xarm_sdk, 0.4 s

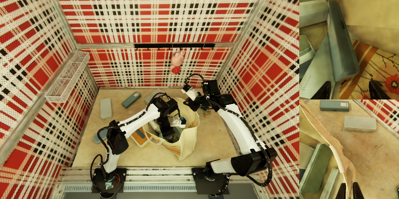R 345 -166 293, 50 47 -72, 74 -67 8, 9. L 158 -58 204, -41 -34 -85, -87 -13 47, 51. Camera -118 57 886, 63 0 -77, 0 -100 -1
right.set_servo_cartesian([345.1, -166.1, 292.7, 173.9, -43.4, 52.2])
right.set_gripper_position(86)
left.set_servo_cartesian([157.7, -57.8, 203.8, 150.9, -14.2, -73.9])
left.set_gripper_position(483)

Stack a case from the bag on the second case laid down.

right.set_servo_cartesian([345.3, -166.0, 292.7, 174.0, -43.4, 52.2])
right.set_gripper_position(0)
left.set_servo_cartesian([157.2, -56.0, 203.7, 150.7, -13.4, -74.0])
left.set_gripper_position(470)
